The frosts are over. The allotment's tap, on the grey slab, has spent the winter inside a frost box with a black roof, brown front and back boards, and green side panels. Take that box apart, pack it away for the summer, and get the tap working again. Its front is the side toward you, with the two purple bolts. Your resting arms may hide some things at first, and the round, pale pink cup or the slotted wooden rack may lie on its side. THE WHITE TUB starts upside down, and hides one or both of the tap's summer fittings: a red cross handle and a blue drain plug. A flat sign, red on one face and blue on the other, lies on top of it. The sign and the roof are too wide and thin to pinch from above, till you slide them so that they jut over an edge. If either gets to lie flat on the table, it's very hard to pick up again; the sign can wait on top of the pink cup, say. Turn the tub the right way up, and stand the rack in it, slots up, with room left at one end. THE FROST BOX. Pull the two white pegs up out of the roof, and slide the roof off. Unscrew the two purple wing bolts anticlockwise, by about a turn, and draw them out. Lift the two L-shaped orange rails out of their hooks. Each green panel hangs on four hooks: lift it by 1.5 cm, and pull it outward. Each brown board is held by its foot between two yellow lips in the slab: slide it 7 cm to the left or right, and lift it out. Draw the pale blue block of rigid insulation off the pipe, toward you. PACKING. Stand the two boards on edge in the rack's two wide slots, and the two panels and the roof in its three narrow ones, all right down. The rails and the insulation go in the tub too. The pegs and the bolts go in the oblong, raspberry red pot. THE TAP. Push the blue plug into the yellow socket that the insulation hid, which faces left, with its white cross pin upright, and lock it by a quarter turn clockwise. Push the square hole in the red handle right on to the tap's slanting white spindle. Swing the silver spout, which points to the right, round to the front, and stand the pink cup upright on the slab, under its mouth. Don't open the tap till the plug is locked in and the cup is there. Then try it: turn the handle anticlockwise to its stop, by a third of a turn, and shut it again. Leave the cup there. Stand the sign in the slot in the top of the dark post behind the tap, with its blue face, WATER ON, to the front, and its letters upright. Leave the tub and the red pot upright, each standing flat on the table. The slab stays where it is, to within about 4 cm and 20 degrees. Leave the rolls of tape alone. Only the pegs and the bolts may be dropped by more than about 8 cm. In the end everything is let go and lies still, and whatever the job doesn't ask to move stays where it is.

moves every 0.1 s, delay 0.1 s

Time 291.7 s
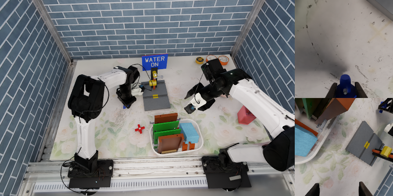C556 R545663361453587517446456572052 L470703378494600499555502417027

R456472595485529538493 L501509511500513500490
R455472600486530541495 L500508507500507500490
R455483589485530543491 L500502508502503500490
R455493578484530544493 L500499507
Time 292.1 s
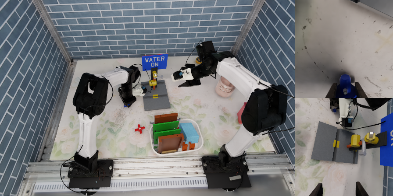C556 R535661388436573522482457589044 L470707379493600497546500411027

R457513548482524538492 L500499508
R458529526480519532495 L500499507
R461528514485511523500 L500499507
R459518511491504516500 L500499507
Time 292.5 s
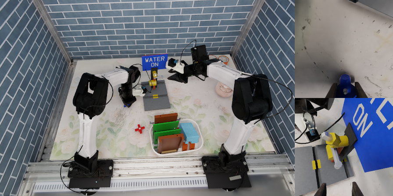C556 R525673401423557529521480596035 L470707379493600497546500411027

R465502511498500511500 L500499506
R473497509500499508500 L501499505
R482494507501499506500 L501499505
R487492506502499505500 L501499504
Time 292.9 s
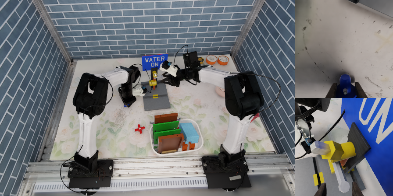C556 R518676402421554528524485596035 L470707379493600498546501411027

R489492505502498504500 L501499502
R490493505502498504500
R490493504502498503500
R490493504502498503500
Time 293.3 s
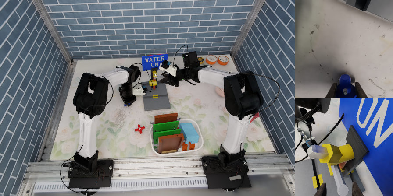C556 R517676403420553529524484596035 L470707381493600499545503411027

R491494502501498503500
R494496501
R497498500
hold
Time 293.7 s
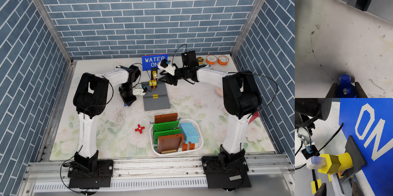C556 R515674404418550528523484596035 L470707381493600499545503411027

hold
hold
R501498502498507501495 L499500499499500500516
R502496503496513503495 L499500499499500500516
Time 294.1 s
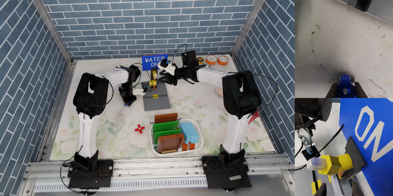C556 R515674404418550528523485596034 L470706381493600500545503411027

R502498499494521504495 L500500499499500500514
R505499493493527504500
R506492493495530504500 L509490502500501493500
R505485497498532504500 L519480505502502487500
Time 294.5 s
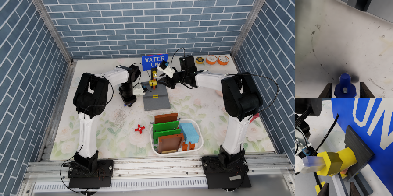C556 R514678401424552539542495590028 L470706381494600499545502411042

R506485500499533504500 L516474510506500473500
R506486500500534504500 L509469513510498461500
R507487500500534504500 L492466512518496451500
R507487499501535504500 L484464513526496445500
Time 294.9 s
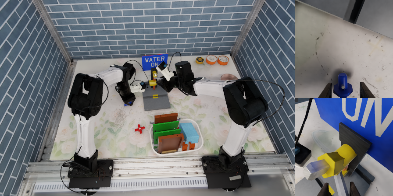C556 R513678399438553557567498575028 L469702381522598502549491413042

R505488497502533504500 L484467511535499445494
R504488495502532503500 L488467513543502447494
R497487494503526503500 L497473510544506453495
R492486494503522503500 L502476507545508459500
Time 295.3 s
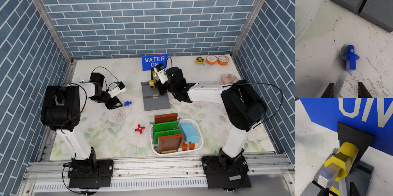C556 R510678396454554571584500555028 L459702377562573529555487417036

R493486497503515503500 L509481505539509467500
R493486501503510503500 L512486502533509474500
R496488504503506502500 L512489502525508481500
R498489505504504502500 L509490501518507486500
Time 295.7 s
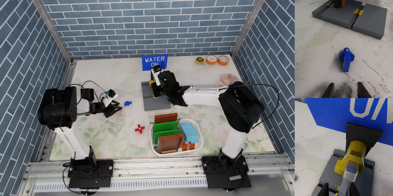C556 R508677395461554575589500546028 L460704375578548541550493413035

R498489504504503501500 L505486503515505491500
R498489503504502501500 L503485503511503494500
R498489503504502501500 L502487500508502496500
R498489503504501501500 L502490498506502496500
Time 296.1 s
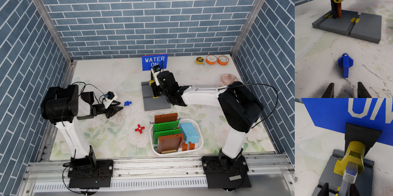C556 R508677395462554576590500544028 L461703377582538543547499412035

R498489503504501502500 L502492497504502497500
R497489503503501502500 L502493497504502497500
R497490503503500502500 L501494497503501498500
R497490503503500502500 L500495499
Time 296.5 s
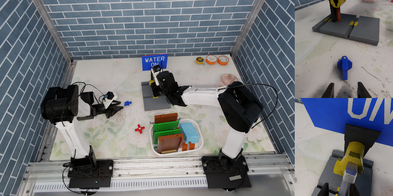C556 R508677395464553577590499543028 L462702376583535543546500411035

R498492502503500502500 L500496500
R498492502502499502500 L500497501
R498493501 L500498501
R497494501
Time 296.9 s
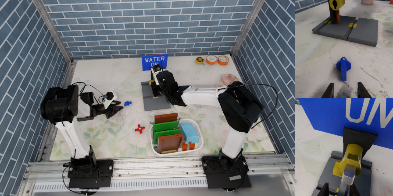C556 R508676395464552577590499543028 L462701376584534543545501411035

R498494501
R498494501
R498494501
R498494501
R498494501
R498494501
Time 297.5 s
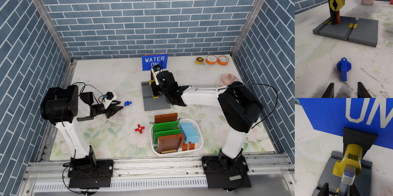C556 R508676395464552577590499543028 L462701376584534543545502411035

R498494501
R498495501
R498495500
R498495500
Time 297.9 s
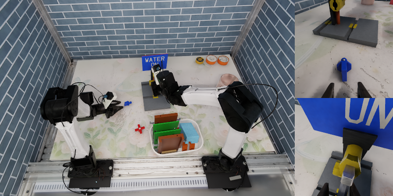C556 R508676396464552577590500543028 L462701376584534543545502411035

R504493493501500500512 L504501505501498500500
R511492487500500500512 L508502511502495500500
R518490475499500498506 L514505514502496500500
R526503463495501494500 L519509514
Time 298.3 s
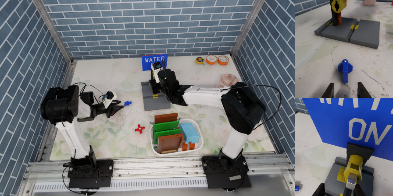C556 R506668394457545578588504547039 L463700377583532545547503412035

R540521468489504488500 L517512511499498500500
R555547476482507481500 L513511510
R576567487473512474500 L506507510
R594576491467515470500 L503505509
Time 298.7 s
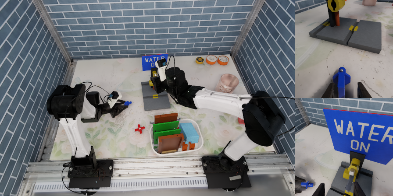C556 R512659389454542578588505548039 L468703378583533545547501412035

R606571492463518470500 L501504508
R608559489462518473500 L501504507
R605550487461518476500 L501505506
R604547483459517479500 L501505505
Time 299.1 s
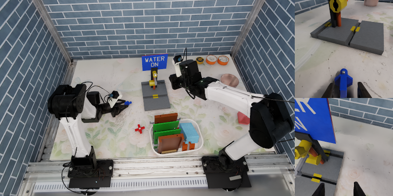C556 R540664397476563574595499531039 L468703379583533546548501412035

R603550477456517482495 L501504504
R601555473452516485495 L500501504
R598561471450516489500 L500500503
R594560469449516493500
